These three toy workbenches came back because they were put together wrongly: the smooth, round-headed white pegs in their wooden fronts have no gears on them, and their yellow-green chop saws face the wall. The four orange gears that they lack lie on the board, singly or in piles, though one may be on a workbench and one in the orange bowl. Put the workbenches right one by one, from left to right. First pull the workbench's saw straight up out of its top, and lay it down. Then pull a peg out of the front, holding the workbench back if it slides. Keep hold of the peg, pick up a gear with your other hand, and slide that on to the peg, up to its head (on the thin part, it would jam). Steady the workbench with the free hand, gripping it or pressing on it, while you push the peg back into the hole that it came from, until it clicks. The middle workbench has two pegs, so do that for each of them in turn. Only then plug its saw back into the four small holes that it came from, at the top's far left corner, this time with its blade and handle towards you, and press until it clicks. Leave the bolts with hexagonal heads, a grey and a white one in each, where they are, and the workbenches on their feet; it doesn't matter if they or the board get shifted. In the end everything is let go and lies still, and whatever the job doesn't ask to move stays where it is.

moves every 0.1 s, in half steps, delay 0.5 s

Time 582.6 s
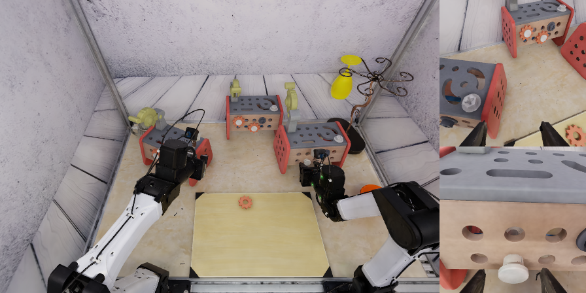C550 R582690389493533594600500508051 L482654371528551581594500467050

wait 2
R500500500500500500460
R500500500500500500460
R500500500500500500476
R500500500500498500485
R500500500500498500485
R500500500500498500485
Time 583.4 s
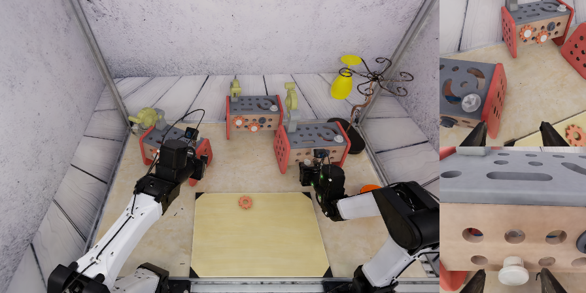C550 R582690389493533594600500508034 L482654371528551581594500467050

hold
hold
hold
hold
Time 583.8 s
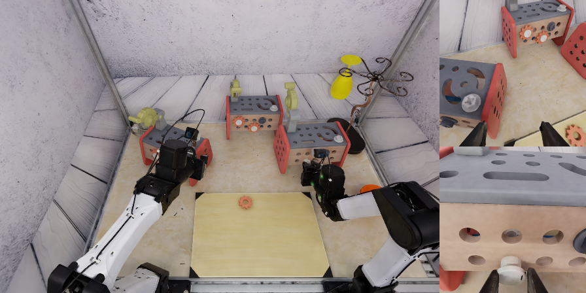C550 R583690389493533594600500507026 L482654371528551581594500467050

hold
hold
R494500495
R488500491
R477500479500502500490
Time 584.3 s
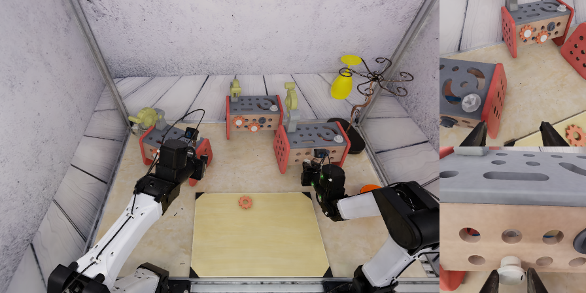C550 R583690389493533594600500507026 L482654371528551581594500467050

R470500470
R456502458498506501490
R452502449498506504490
R452502449498508504490
R454500452498508504490
R454500462498510504490
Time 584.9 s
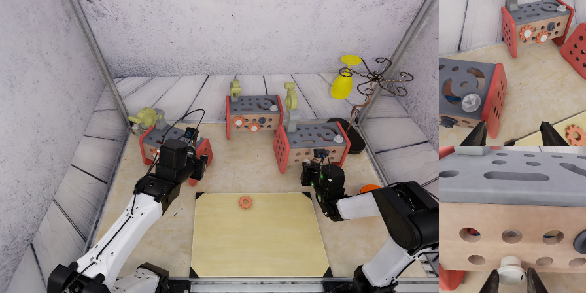C550 R582690389493533594600499507026 L482654371528551581594500467050

R455500469498510504490
R451500474498512504490
R447500479498510504490
R444500485498510504490
